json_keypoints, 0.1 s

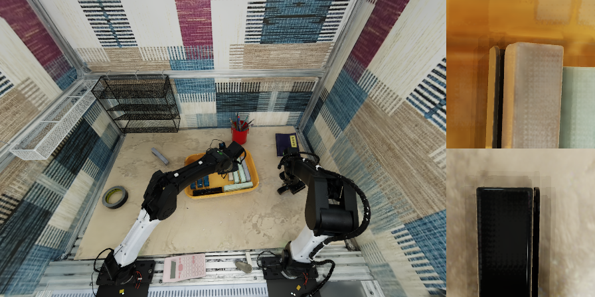R 324 -399 30, 12 -32 -94, -92 -40 2, 60. L 426 -96 48, 45 -13 -88, 12 -97 21, 30. Camera -50 -65 794, 63 0 -78, -2 -100 -1
{"right": {"points": [310.1, -361.3, 143.4, 361.0, -383.2, 29.6, 287.3, -415.4, 31.3]}, "left": {"points": [371.7, -79.9, 154.2, 428.9, -120.1, 53.5, 423.1, -71.7, 43.2]}}

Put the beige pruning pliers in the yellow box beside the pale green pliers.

{"right": {"points": [310.1, -361.3, 143.4, 361.1, -383.2, 29.6, 287.1, -415.5, 31.3]}, "left": {"points": [370.2, -79.6, 144.9, 422.9, -104.2, 39.5, 420.5, -84.8, 35.6]}}
